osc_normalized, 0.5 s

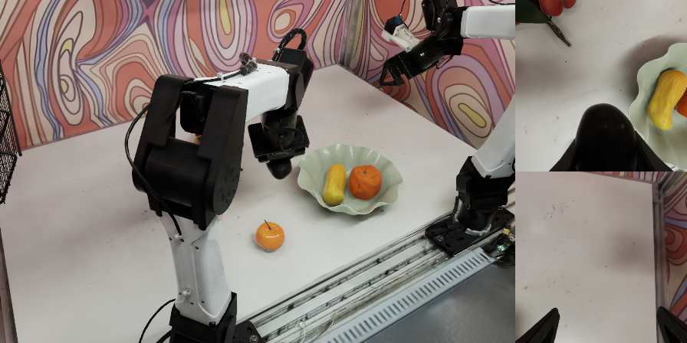R 367 -399 167, 65 0 -76, 13 -99 11, 94. L 254 21 143, 37 -23 -90, -32 -94 11, 42. Camera -301 385 659, 66 -38 -64, -50 -87 1

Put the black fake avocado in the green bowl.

[-0.001, 0.002, -0.002, 0.000, 0.000, 0.000, -0.99, 0.007, -0.371, 0.053, 0.001, -0.002, -0.210, 0.22]
